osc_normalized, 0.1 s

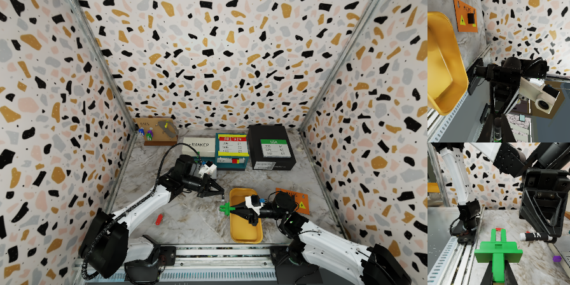R 128 -29 212, 4 100 -5, 100 -4 0, 11. L 197 15 228, -18 -96 -23, -3 -23 97, 9. Camera -100 59 905, 63 -2 -78, -1 -100 2

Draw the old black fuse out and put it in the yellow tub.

[0.003, -0.001, 0.000, 0.000, 0.000, 0.000, 0.87, 0.001, -0.003, 0.002, 0.000, 0.000, 0.000, 0.89]
